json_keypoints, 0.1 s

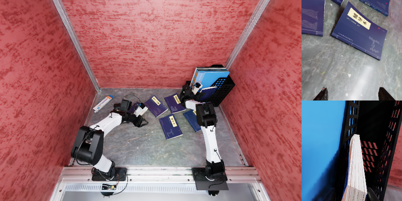R 567 -375 145, 27 -96 0, -96 -26 9, 33. L 306 96 130, 16 -75 -64, -75 -51 41, 58. Camera -119 62 883, 63 -1 -78, 0 -100 1
{"right": {"points": [535.6, -259.5, 145.7, 593.1, -368.2, 142.7, 541.8, -382.3, 147.7]}, "left": {"points": [287.0, 186.4, 206.6, 276.7, 76.3, 145.7, 335.9, 116.5, 113.6]}}

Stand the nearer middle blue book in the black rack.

{"right": {"points": [513.8, -223.6, 186.6, 581.9, -326.0, 183.5, 531.4, -345.4, 188.1]}, "left": {"points": [301.6, 164.4, 193.3, 302.9, 50.2, 139.2, 347.7, 99.1, 95.4]}}
